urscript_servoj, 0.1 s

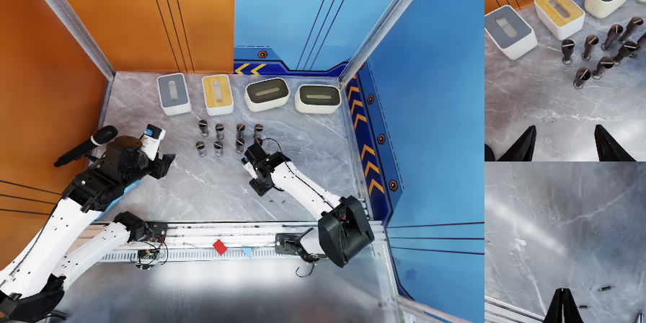R joints 40 94 60 -58 0 -7, 207 -138 58, -1 -2 -100, 72 -69 1, 4. L joints -24 50 51 -46 -3 -3, 242 206 215, 66 -24 -71, -34 -94 1, 60. Camera 15 -35 849, 34 -2 -94, 9 -99 5
servoj([0.6952, 1.6356, 1.0420, -1.0080, 0.0017, -0.1182]) # right
rq_move(244) # right
servoj([-0.4155, 0.8640, 0.8818, -0.8049, -0.0462, -0.0578]) # left
rq_move(92) # left

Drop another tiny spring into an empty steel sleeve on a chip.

servoj([0.5962, 1.4726, 1.0323, -0.8426, -0.0134, -0.1242]) # right
rq_move(255) # right
rq_move(90) # left
